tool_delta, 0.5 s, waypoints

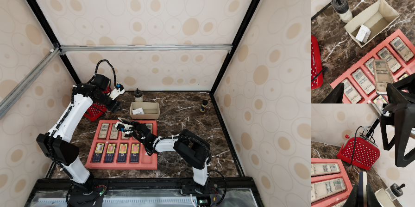R -192 690 434, -77 6 64, 50 -57 65, 14. L -226 624 502, 29 89 36, 77 0 -63, 64. Camera 885, 0 77 64, 100 0 0

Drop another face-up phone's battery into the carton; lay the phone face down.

R520509495496505404486 L502536497500502499501
